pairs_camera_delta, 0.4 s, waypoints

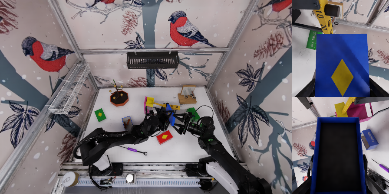R 174 145 737, -86 -31 40, -2 81 59, 76. L 155 127 761, 77 -36 52, 2 -81 -59, 76. Camera 899, -2 -64 -77

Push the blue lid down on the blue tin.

R: position x=+0 y=+3 z=+0 rotation rx=-0.5 ry=-0.3 rz=-0.5 grip=+14 | L: grip=-8
